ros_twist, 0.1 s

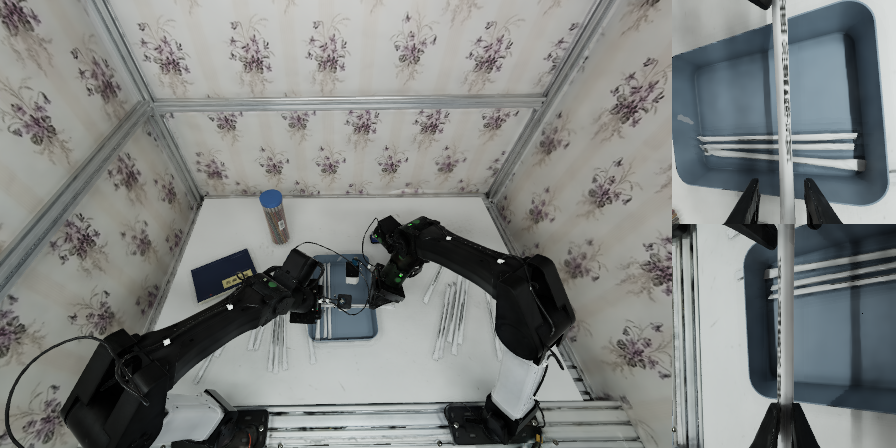R 253 -48 103, -30 43 -85, 94 -4 -35, 7. L 256 86 98, 28 -41 -87, -94 7 -33, 30. Camera -60 51 789, 65 -1 -76, -2 -100 0

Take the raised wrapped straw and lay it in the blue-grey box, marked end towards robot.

right_twist: {linear: {x: 0.000, y: 0.000, z: 0.000}, angular: {x: 0.00, y: 0.00, z: 0.00}}
right_gripper: {position: 0.005}
left_twist: {linear: {x: 0.000, y: 0.000, z: 0.000}, angular: {x: 0.00, y: 0.00, z: 0.00}}
left_gripper: {position: 0.030}
